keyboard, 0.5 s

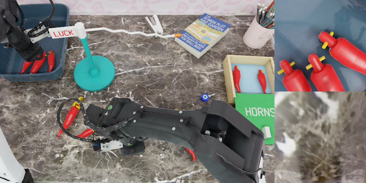R -2 697 175, 21 98 5, -18 -1 98, 25. L -372 644 493, 2 96 29, 66 20 -72, 48. Camera 716, 0 89 46, 100 0 0

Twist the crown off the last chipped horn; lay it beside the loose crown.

R> z21
